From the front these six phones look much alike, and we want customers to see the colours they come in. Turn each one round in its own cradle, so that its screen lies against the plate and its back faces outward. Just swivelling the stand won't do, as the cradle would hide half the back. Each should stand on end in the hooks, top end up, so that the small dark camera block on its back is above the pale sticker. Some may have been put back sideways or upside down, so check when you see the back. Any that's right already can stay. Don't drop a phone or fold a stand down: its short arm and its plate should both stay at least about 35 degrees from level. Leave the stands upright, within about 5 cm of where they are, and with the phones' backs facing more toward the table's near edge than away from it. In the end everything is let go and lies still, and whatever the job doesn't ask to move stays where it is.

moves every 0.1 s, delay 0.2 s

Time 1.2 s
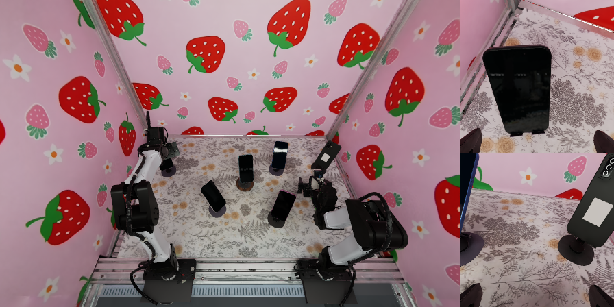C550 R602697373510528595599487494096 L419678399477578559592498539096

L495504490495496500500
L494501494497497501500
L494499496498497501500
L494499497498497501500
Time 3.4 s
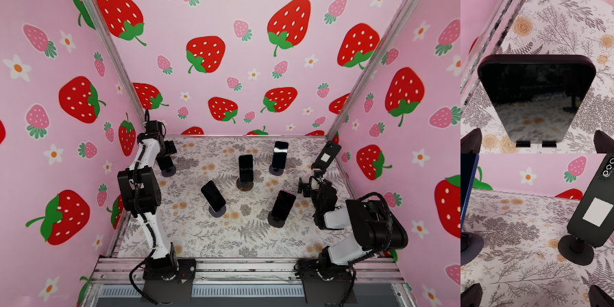C550 R602697373510528595599487494096 L413688404478588542589500546096

L501508512503502499500
L502508510503503499500
L502508509502503499500
L502506507502503499500
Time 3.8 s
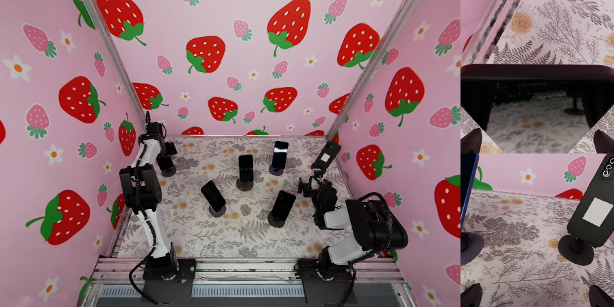C550 R602697373510528595599487494096 L412692406478588542589500546096

L501508503500502499500
L500507500499501500500
L499508499498500500500
L499507499
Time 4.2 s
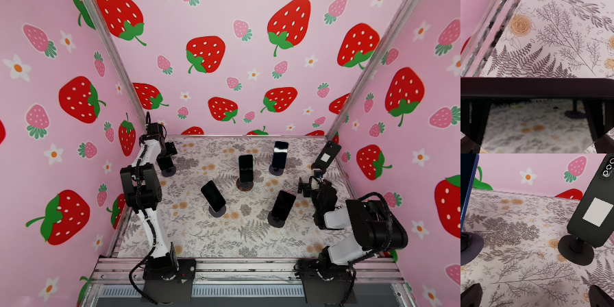C550 R602697373510528595599487494096 L412693407478588542589500546096

L499506499
L500503499
hold
hold
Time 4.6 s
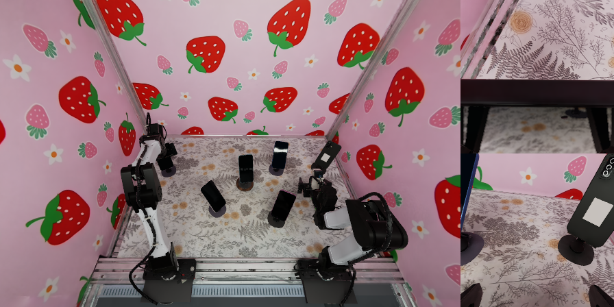C550 R602697373510528595599487494096 L412695407478589541589500546096

hold
L500501499500501500464
L501501499500501500464
L501501499500501500481
L501501499500501500489
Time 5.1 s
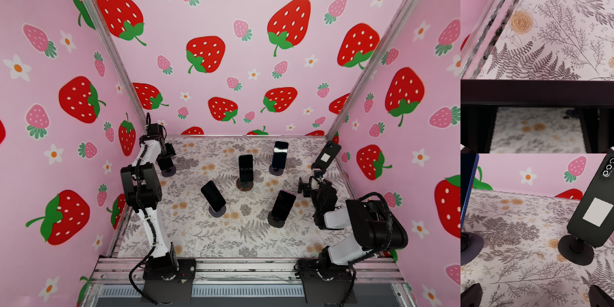C550 R602697373510528595599487494096 L412695407478589541589500546071

L501501500500501500489
L501501500500501500489
hold
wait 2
L501502499
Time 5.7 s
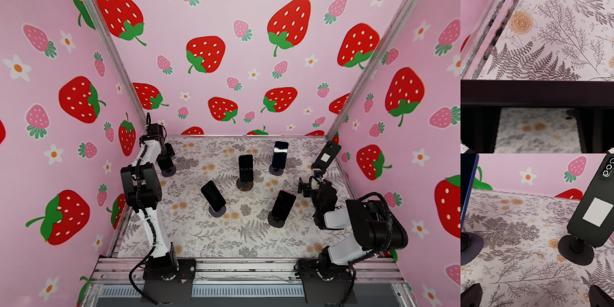C550 R602697373510528595599487494096 L411695407478588541589501546071

L501501499
L501501498
L501501498
L501501498
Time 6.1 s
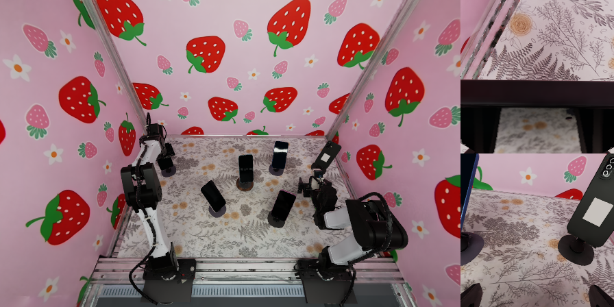C550 R602697373510528595599487494096 L411695407478588542589501545071

L501501498
L501501498
L501501498
L501501498
L501501498
L501501498
L501501498
L501501498
L501501498
L501501498
L501501498
L501501498
L500501498
L500501498
L500501498
L500501498
L500501498
R493492503501497504500 L500500497497500500490
R486485507501495508500 L500498496496500499490
R480473510503492513500 L498493499496500499490
R475462514506491516500 L497489503
R472459513506490518500 L495481510
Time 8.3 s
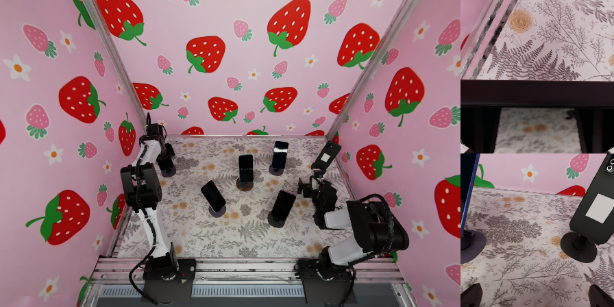C550 R600695374506529595600492496096 L412695405480590538589501545071

R470462511504489519500 L494473516503501501490
R470463510503489520500 L501461517507502499490
R470462509502489520500 L508452518510503497490
R471463507502489520500 L522458512510505493490
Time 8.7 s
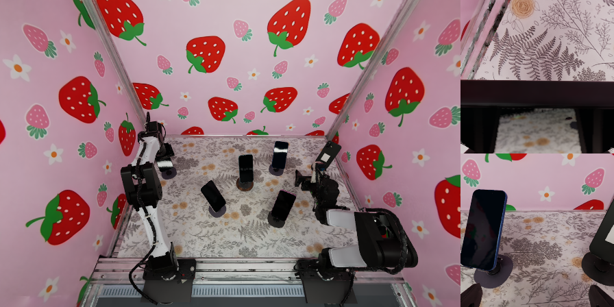C550 R593684378493523597600508505096 L412691404482593533589501545071

R472464506502489519500 L534463507510506489490
R478471504501491515500 L530468506510505490490
R478471503501491514500 L537460507514506488490
R477469502501490514500 L541455509517507486490
